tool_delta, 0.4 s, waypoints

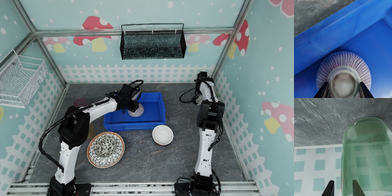R 446 799 640, 71 70 5, -1 -6 100, 28. L -80 808 603, 31 81 50, 85 0 -53, 41. Camera 884, 0 77 64, 100 0 0

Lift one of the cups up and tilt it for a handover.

R497501496499500501472 L501500499500500500518
